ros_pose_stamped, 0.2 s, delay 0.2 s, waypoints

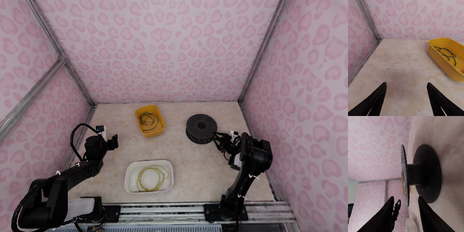R 386 -312 72, 78 62 -14, -12 -6 -99, 49. L 369 312 116, 91 4 -41, 5 -100 1, 80. Camera -134 -72 883, 65 1 -76, -1 -100 -2
right_pose: {position: {x: 0.3857, y: -0.3124, z: 0.0723}, orientation: {x: -0.674, y: 0.337, z: -0.278, w: 0.596}}
right_gripper: {position: 0.0487}
left_pose: {position: {x: 0.3686, y: 0.3116, z: 0.1156}, orientation: {x: -0.839, y: -0.026, z: -0.544, w: 0.010}}
left_gripper: {position: 0.0798}

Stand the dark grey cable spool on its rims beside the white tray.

right_pose: {position: {x: 0.4168, y: -0.2921, z: 0.0683}, orientation: {x: -0.673, y: 0.342, z: -0.281, w: 0.593}}
right_gripper: {position: 0.0241}
left_pose: {position: {x: 0.3587, y: 0.2084, z: 0.1568}, orientation: {x: -0.879, y: 0.039, z: -0.471, w: -0.070}}
left_gripper: {position: 0.0424}
